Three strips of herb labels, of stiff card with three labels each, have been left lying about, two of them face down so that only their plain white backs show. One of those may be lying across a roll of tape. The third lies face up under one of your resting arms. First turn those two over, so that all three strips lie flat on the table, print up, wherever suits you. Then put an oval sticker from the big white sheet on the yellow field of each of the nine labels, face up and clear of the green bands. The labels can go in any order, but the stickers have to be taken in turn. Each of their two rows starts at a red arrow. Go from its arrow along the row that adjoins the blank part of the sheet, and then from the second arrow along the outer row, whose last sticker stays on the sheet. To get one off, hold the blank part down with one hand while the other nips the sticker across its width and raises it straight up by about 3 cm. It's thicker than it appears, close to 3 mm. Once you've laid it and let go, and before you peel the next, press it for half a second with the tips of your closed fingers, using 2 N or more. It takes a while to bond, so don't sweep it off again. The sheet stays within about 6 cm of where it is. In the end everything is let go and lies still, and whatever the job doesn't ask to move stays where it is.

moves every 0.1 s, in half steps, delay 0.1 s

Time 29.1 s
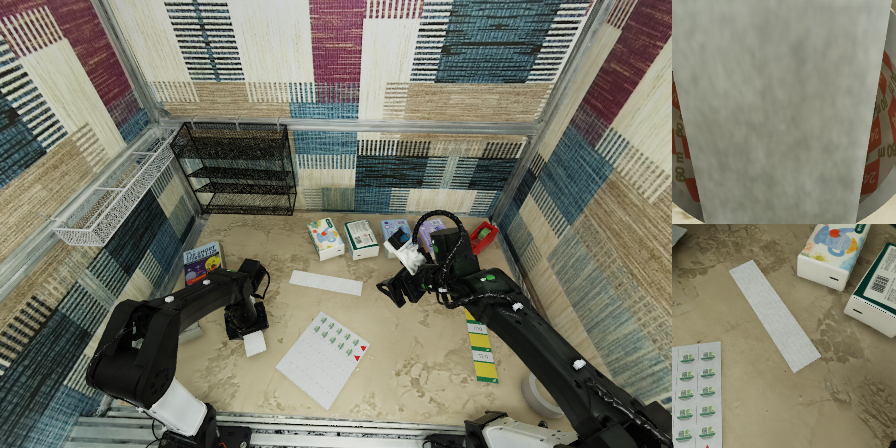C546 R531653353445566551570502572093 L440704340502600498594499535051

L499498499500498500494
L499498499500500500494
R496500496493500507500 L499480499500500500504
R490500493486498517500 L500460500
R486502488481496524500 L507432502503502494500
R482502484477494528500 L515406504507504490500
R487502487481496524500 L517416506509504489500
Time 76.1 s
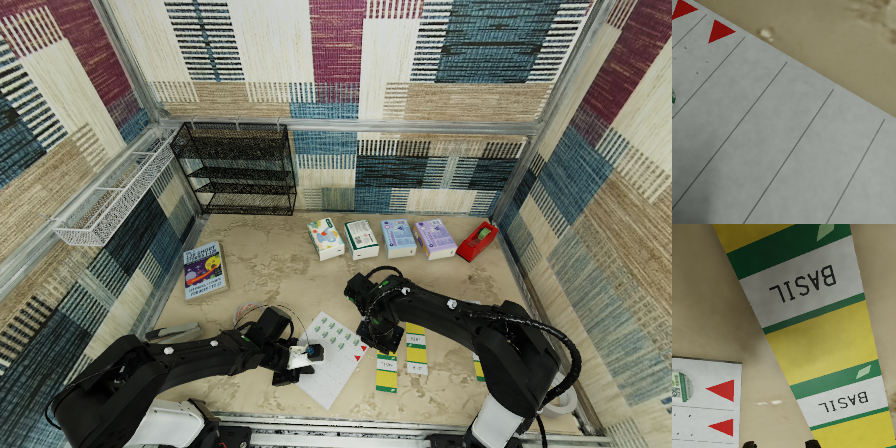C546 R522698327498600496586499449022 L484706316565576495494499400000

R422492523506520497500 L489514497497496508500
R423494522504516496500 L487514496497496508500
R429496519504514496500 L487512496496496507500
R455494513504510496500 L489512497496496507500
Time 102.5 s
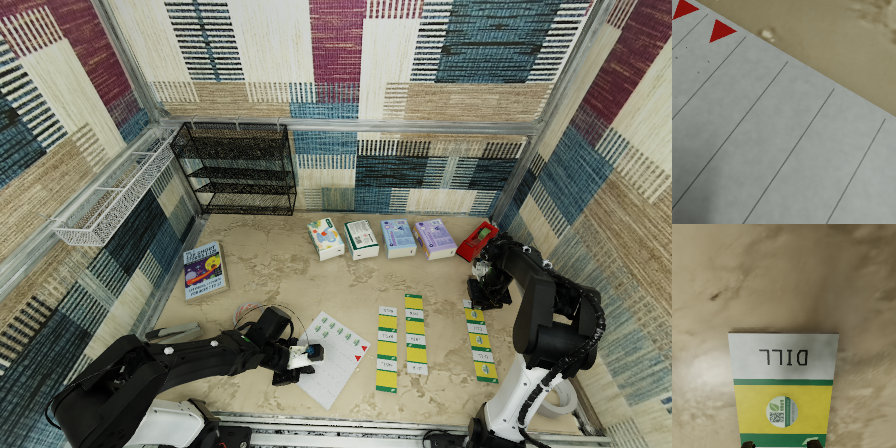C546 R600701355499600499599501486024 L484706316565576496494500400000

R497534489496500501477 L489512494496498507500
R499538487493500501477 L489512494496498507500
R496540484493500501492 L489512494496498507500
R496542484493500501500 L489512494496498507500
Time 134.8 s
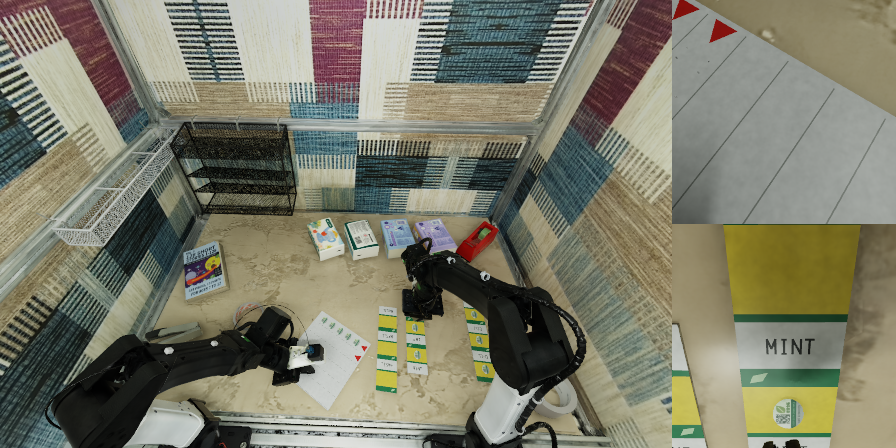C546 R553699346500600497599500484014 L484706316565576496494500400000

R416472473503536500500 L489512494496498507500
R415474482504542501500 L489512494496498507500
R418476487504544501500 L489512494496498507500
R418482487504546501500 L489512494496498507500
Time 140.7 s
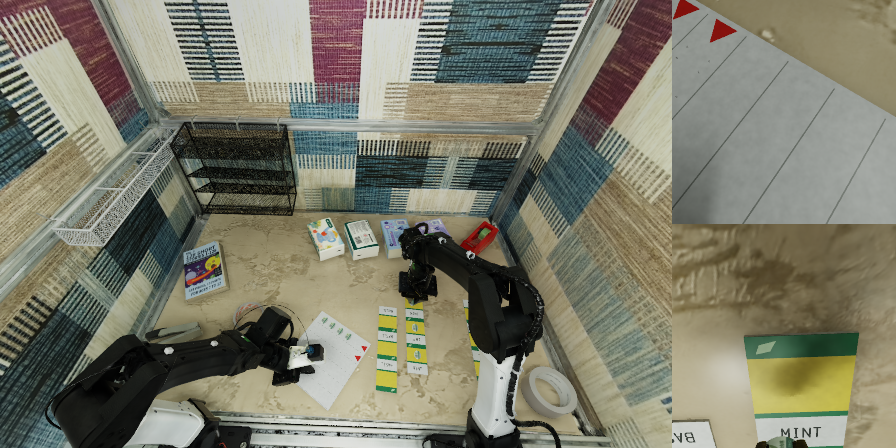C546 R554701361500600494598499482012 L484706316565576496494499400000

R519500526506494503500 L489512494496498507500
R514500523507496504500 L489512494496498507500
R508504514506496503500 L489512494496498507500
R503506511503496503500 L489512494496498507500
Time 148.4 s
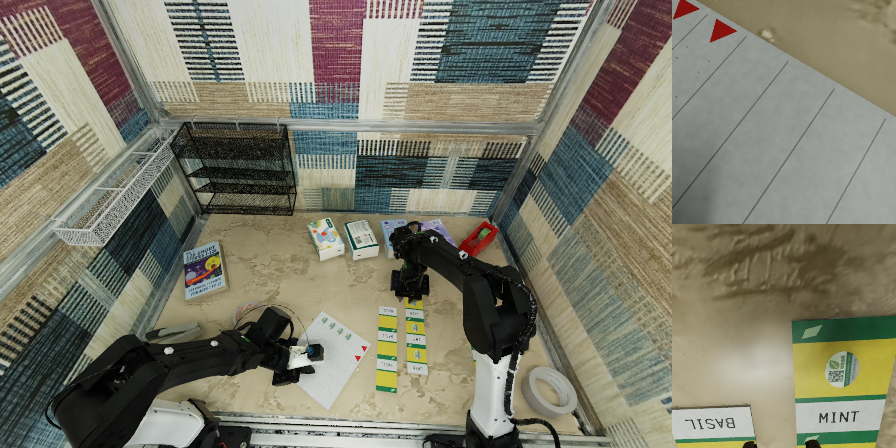C546 R547699360500600495598499478022 L484706316565576496494499400000

R430472462506536500500 L489512494496498507500
R428472464507536502500 L489512494496498507500
R430474462507536502500 L489512494496498507500
R430474462507536502500 L489512494496498507500
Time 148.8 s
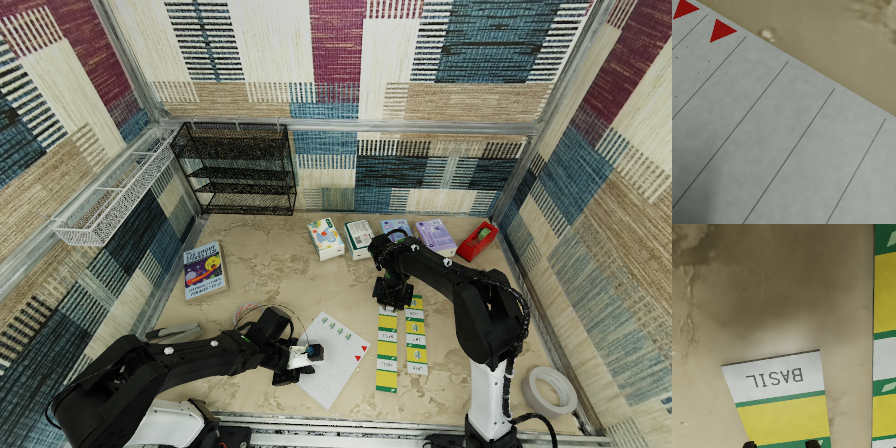C546 R535699354500600494594498466022 L484706316565576496494499400000

R428474464507534502500 L489512494496498507500
R427476465507534502500 L489512494496498507500
R427478468507534502500 L489512494496498507500
R425480469507534502500 L489512494496498507500
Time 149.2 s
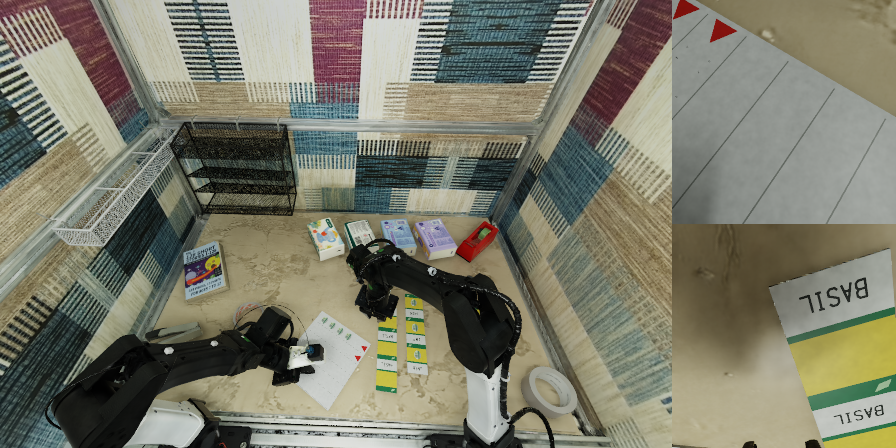C546 R523699347501600494589497454022 L484706316565576496494499400000

R425482472507532502500 L489512494496498507500
R423486475506528503500 L489512494496498507500
R446490485506520503500 L489512494496498507500
R458504491504514501500 L489512494496498507500
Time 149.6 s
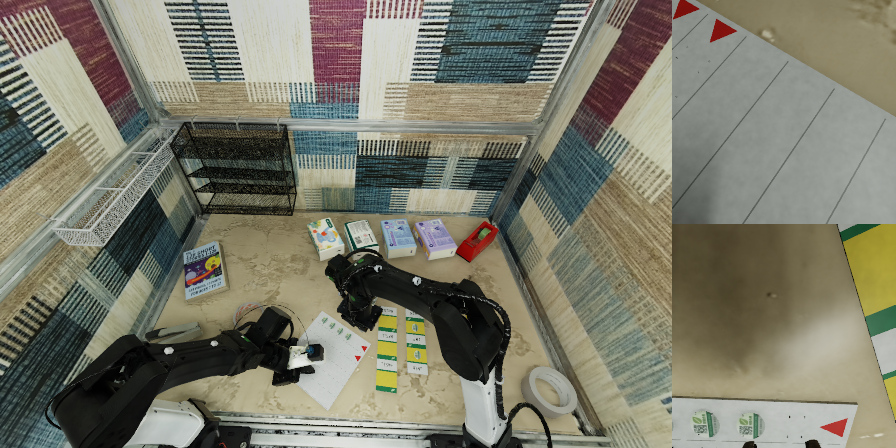C546 R512699341500600496583498445022 L484706316565576496494499400000

R468512495504510501500 L489512494496498507500
R466520494504508501500 L489510494496498507500
R472512497504504501500 L489512494496498507500
R483512500 L490512496496498507500
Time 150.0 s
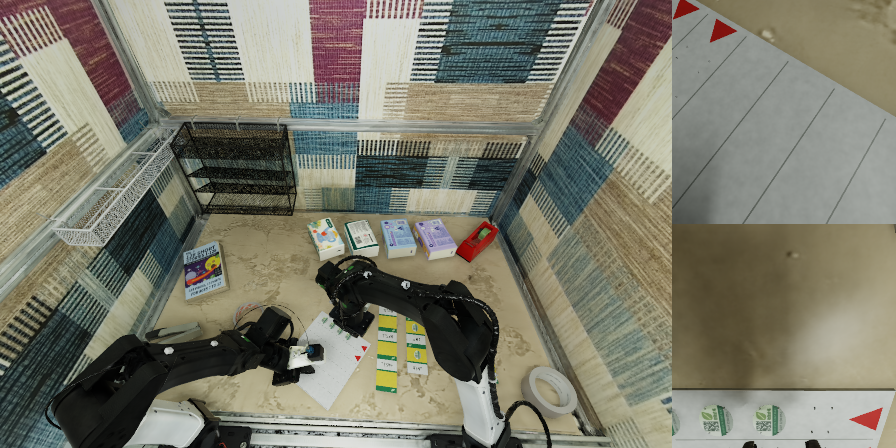C546 R507702339500600496581498441022 L484706316565576496494499400000

R493514501 L490510496497498506500
R499512501 L490510496496498507500
R500516500 L489512494496498507500
R499514499 L489512494496498507500
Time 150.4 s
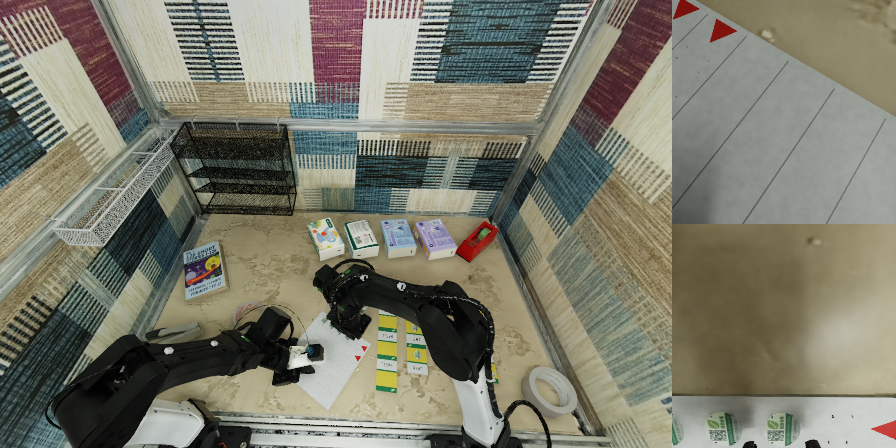C546 R506705339499600497581499441022 L484706316565576496494499400000

R499510499 L490510496496498507500
R501512499 L489512494496498507500
R501512499 L490512496496498507500
R501514499 L490510496497498506500
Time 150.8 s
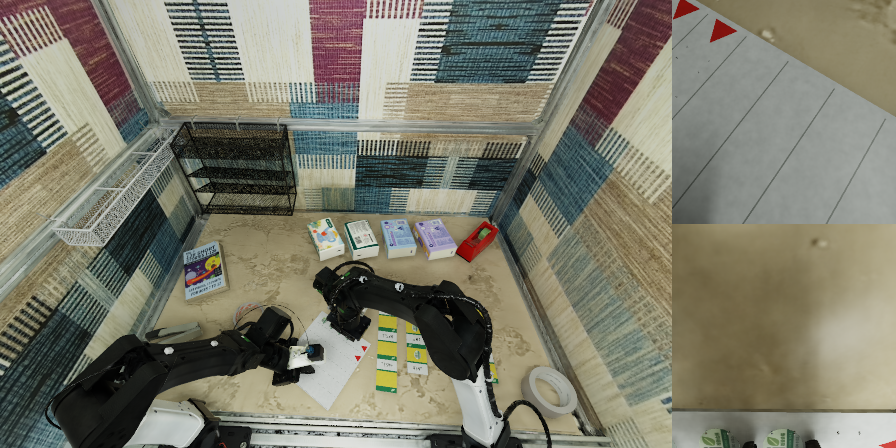C546 R506707339499600497581499441022 L484706316565576496494499400000

R501510499 L490510496497498506500
R501508499 L489512494496498507500
R501508499 L489512494496498507500
R501508499 L489512494496498507500
R501508499 L489512494496498507500
R501508499 L489512494496498507500
R501508499 L489512494496498507500
R501508499 L489512494496498507500
R501506499501502499486 L489512494496498507500
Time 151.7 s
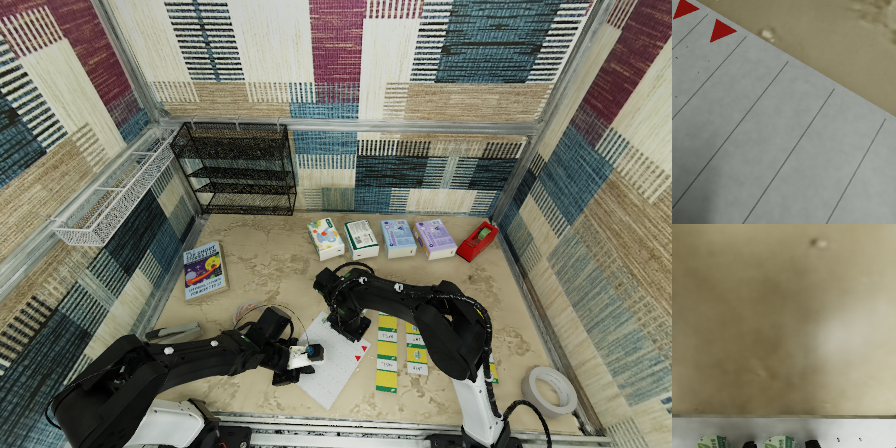C546 R506708339499600497581499441022 L484706316565576496494499400000

R500502500501502499486 L489512494496498507500
R503490497500502497492 L489512494496498507500
R507476496 L489512494496498507500
R504452496 L489512494496498507500
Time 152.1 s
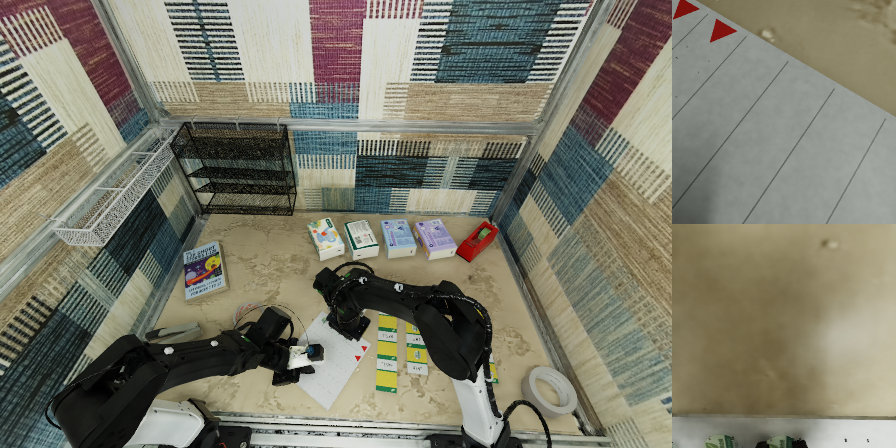C546 R505708340498600498581500441012 L484706316565576496494499400000

R501430499 L489512494496498507500
R499420501501502499505 L489512494496498507500
R499420501 L489512494496498507500
R522432476503488500500 L489512494496498507500
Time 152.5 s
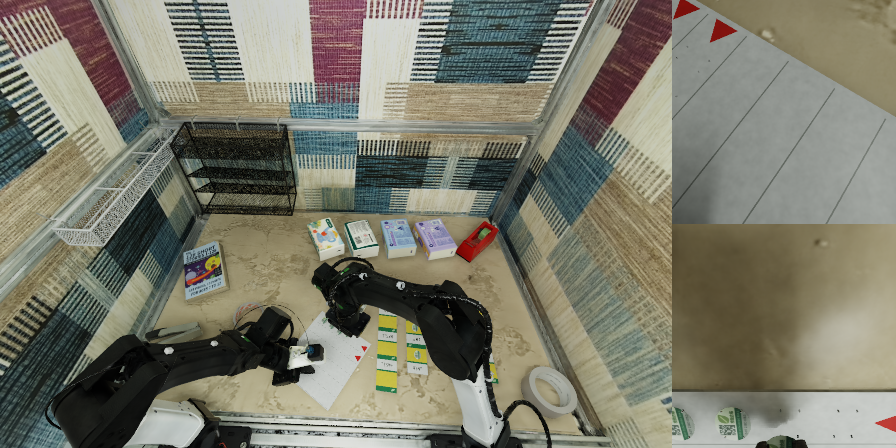C546 R505703340499600497580499440012 L484706316565576496494499400000

R540436455503476500500 L489512494496498507500
R552442439504464501500 L489512494496498507500
R555450433504456501500 L489512494496498507500
R553466434504452501500 L489512494496498507500
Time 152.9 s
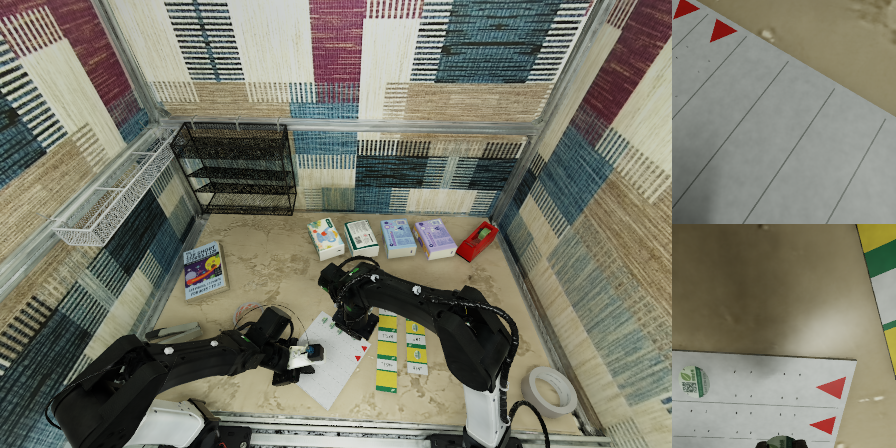C546 R511697333500600496585498448012 L484706316565576496494499400000

R552478439504450501500 L489512494496498507500
R548486443504450504500 L489512494496498507500
R545490445506450506500 L489512494496498507500
R540498447507458507500 L489512494496498507500
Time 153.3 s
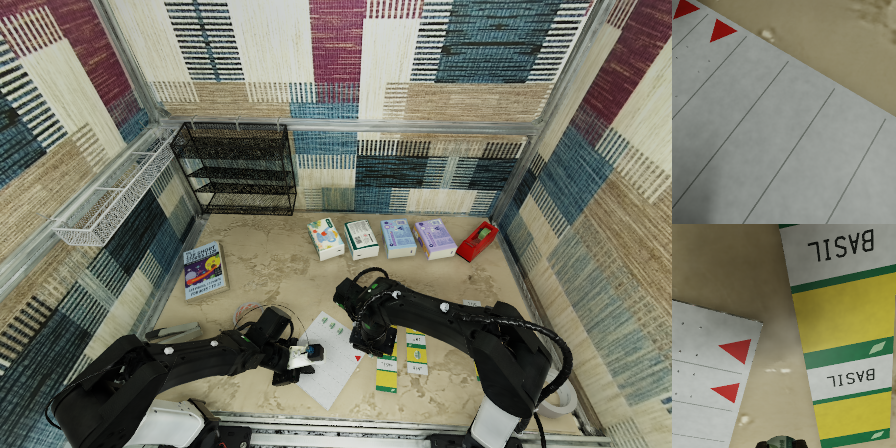C546 R521696322502600494595496468012 L484706316565576496494499400000

R536504451507466507500 L489512494496498507500
R522500468507476507500 L489512494496498507500
R512506480507484507500 L489512494496498507500
R504510490508490506500 L489512494496498507500
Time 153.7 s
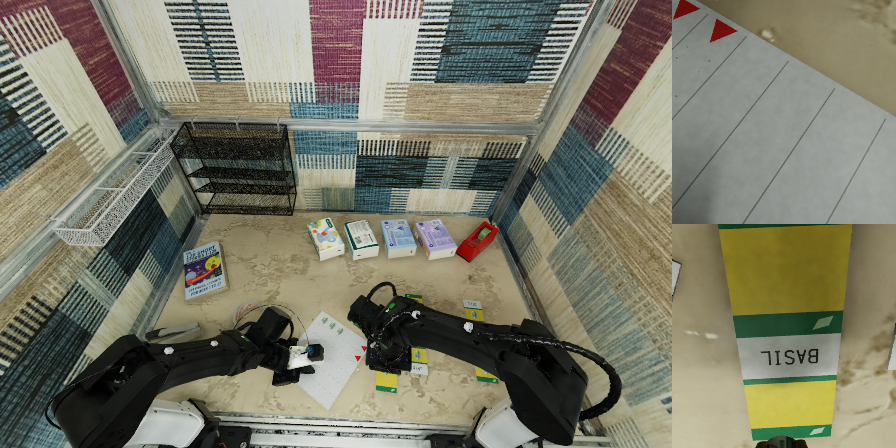C546 R529699313503600494598496482012 L484706316565576496494499400000

R504516490508494506500 L489512494496498507500
R503512492508496506500 L489512494496498507500
R499502499508496506500 L489512494496498507500
R493498504508496506500 L489512494496498507500
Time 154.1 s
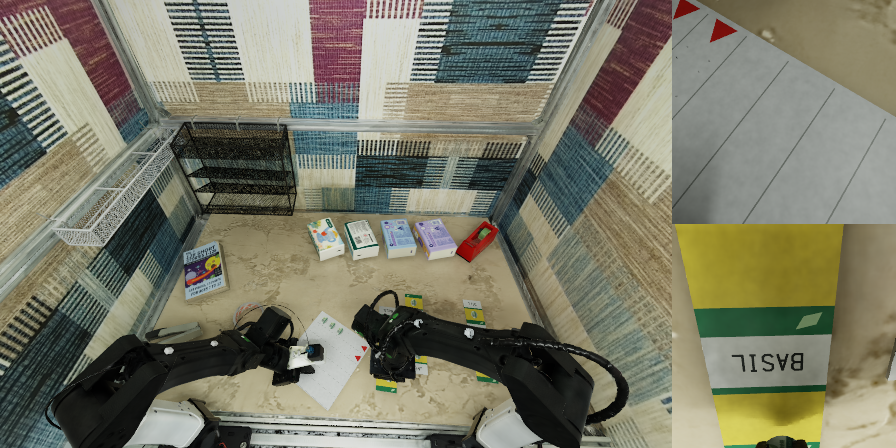C546 R531704310503600494599496484012 L484706316565576496494499400000

R490498507508496506500 L489512494496498507500
R493502504507496504500 L489512494496498507500
R496502504506498503500 L489512494496498507500
R496504504506498503500 L489512494496498507500
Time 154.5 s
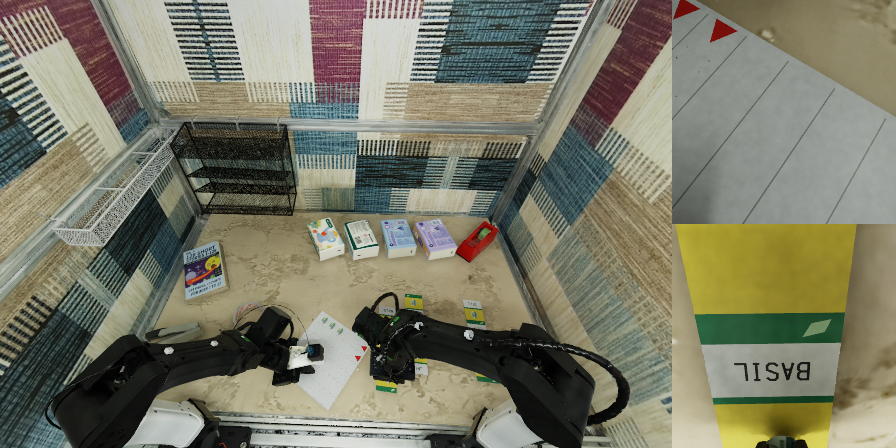C546 R530705310501600495599498484012 L484706316565576496494499400000

R496506504 L489512494496498507500
R497504503 L489512494496498507500
L489512494496498507500
R497496503 L489512494496498507500
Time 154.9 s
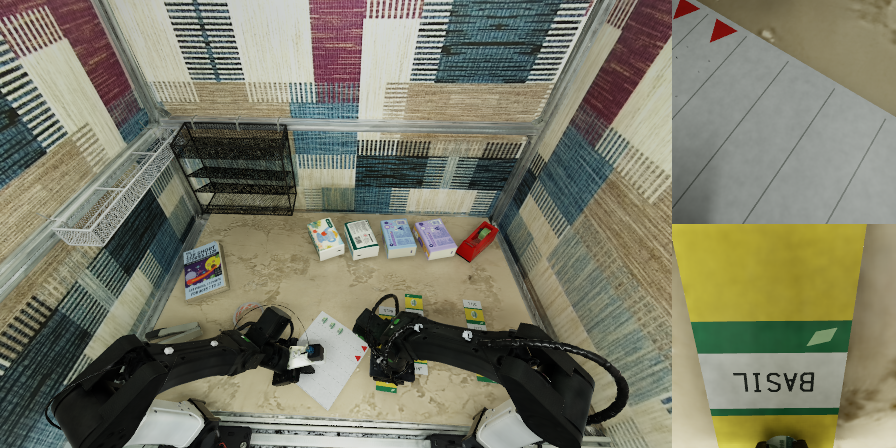C546 R530707311500600496599499484012 L484706316565576496494499400000

R499496501 L489512494496498507500
R500496500 L489512494496498507500
R500496500 L489512494496498507500
R500496500 L489512494496498507500
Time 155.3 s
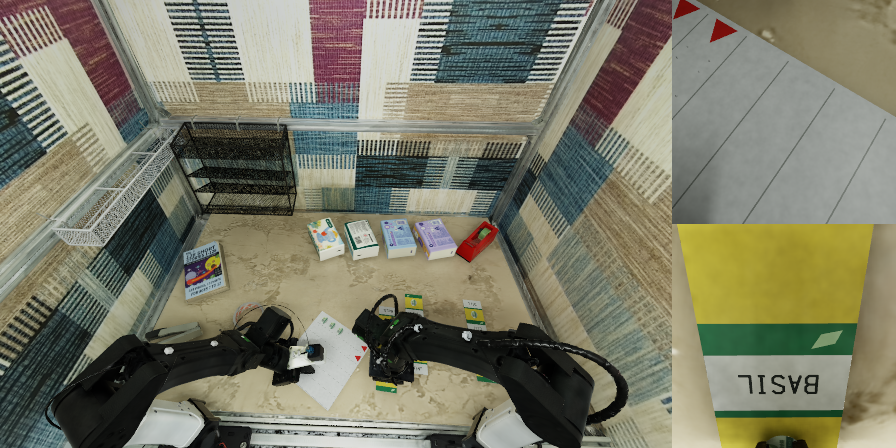C546 R530707311500600497599499484012 L484706316565576496494499400000

R500496500 L489512494496498507500
R500496500 L489512494496498507500
R500496500 L489512494496498507500
R500496500 L489512494496498507500
L489512494496498507500
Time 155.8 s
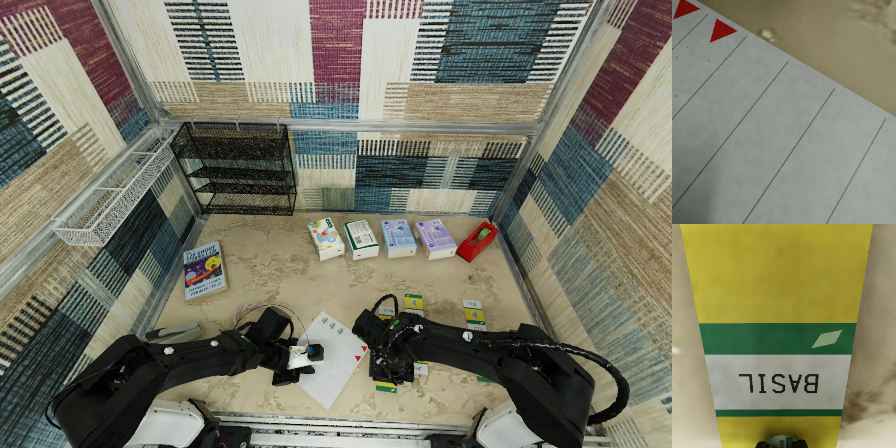C546 R530707311500600498599499485012 L484706316565576496494499400000

L489512494496498507500
L489512494496498507500
L489512494496498507500
R500504500500500500514 L489512494496498507500
R500510500500500500512 L489512494496498507500
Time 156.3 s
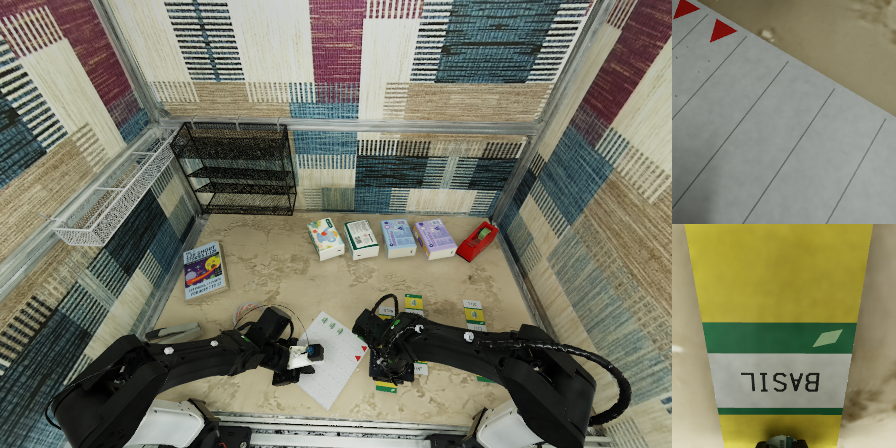C546 R530706311500600498599500485014 L484706316565576496494499400000

R500480500500500500507 L489512494496498507500
R499448501 L489512494496498507500
R496450504 L489512494496498507500
R493462507 L489512494496498507500
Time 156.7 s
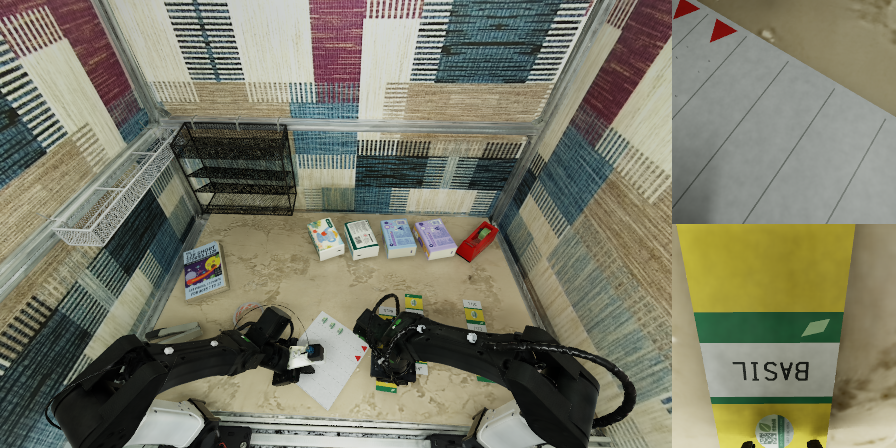C546 R530704311500600498599499485024 L484706316565576496494499400000

R499494501 L489512494496498507500
R500510500 L489512494496498507500
R497520503 L489512494496498507500
R499528501 L489512494496498507500
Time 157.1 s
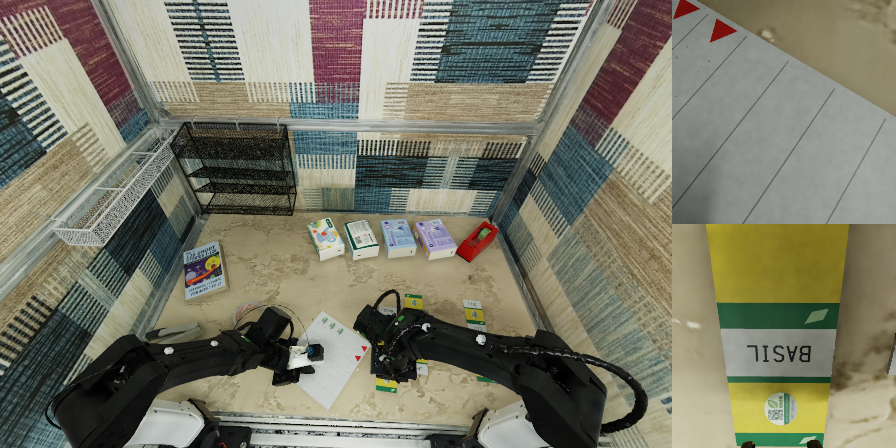C546 R530701311499600498599500485024 L484706316565576496494499400000

R499528501 L489512494496498507500
R497526503499500499477 L489512494496498507500
R496524504500500500477 L489512494496498507500
R497526503499500499492 L489512494496498507500
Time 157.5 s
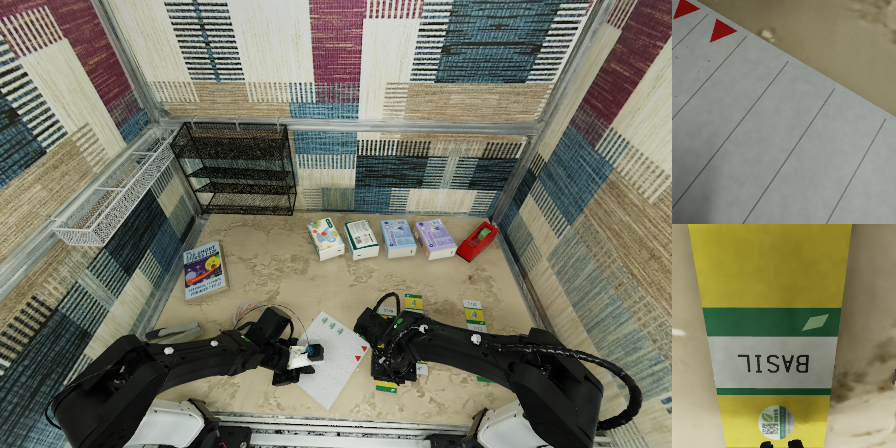C546 R530704311500600498599500485004 L484706316565576496494499400000

R499528501 L489512494496498507500
R499528501 L489512494496498507500
R499522501 L489512494496498507500
R497516503 L489512494496498507500
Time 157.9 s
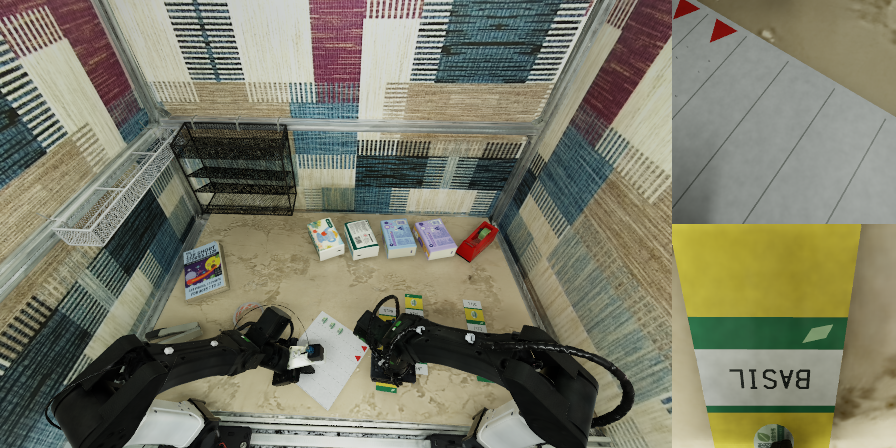C546 R531707310500600498599499485000 L484706316565576496494499400000

R497514503 L489512494496498507500
R497514503 L489512494496498507500
R497514503 L489512494496498507500
R497514503 L489512494496498507500
R497514503 L489512494496498507500
R497512503 L489512494496498507500
R497514503 L489512494496498507500
R497514503 L489512494496498507500
R497514503 L489512494496498507500
R497514503 L489512494496498507500
R497514503 L489512494496498507500
R497512503 L490510496496498507500
R497512503 L490512496496498507500
R497514503 L490510496496498507500
R499484501 L490510496497498506500
R500456500 L490512496496498507500
R500434500 L490510496496498507500
R497416503 L489512494496498507500
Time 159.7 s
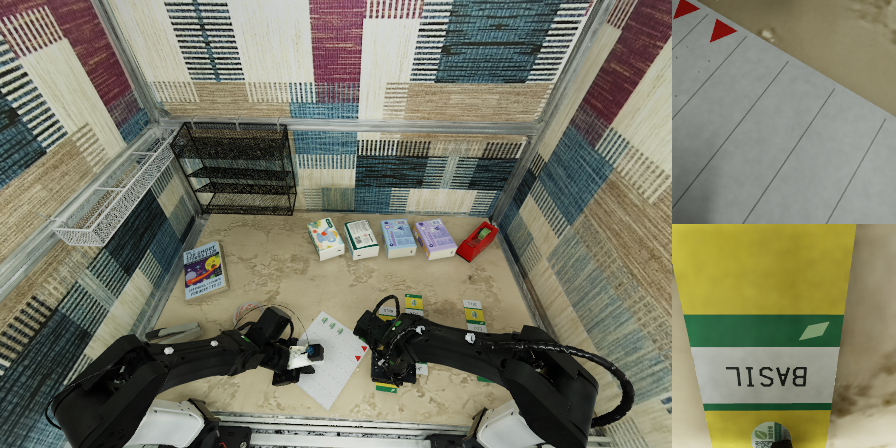C546 R531705310501600497599499485000 L484706316565576496494499400000

R478434521500510503523 L490512496496498507500
R466460536497520500523 L490510496497498506500
R454482550497530497516 L490510496496498507500
R447494557496538499500 L489512494496498507500
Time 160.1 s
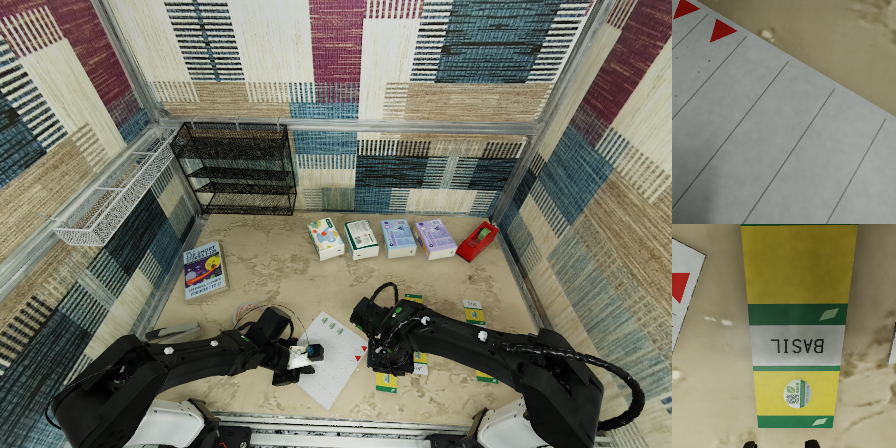C546 R527696314499600498598501482022 L484706316565576496494499400000

R447494560497542500500 L489512494496498507500
R445492564500544500500 L490510496496498507500
R445494564500544500500 L489512494496498507500
R447496563500544500500 L490512496496498507500
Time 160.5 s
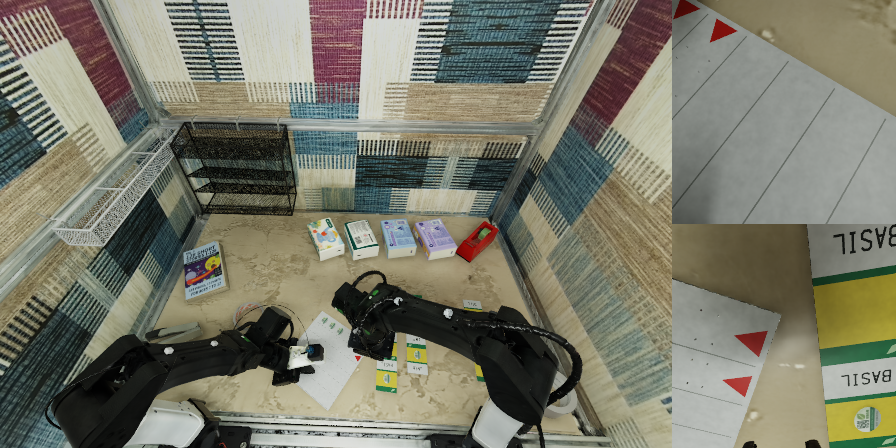C546 R517696323499600499594500467022 L484706316565576496494499400000

R450500563497544500500 L490510496496498507500
R451500564497544500500 L490510496496498507500
R451504564497538497500 L490510496496498507500
R451506562496532499500 L490510496497498506500
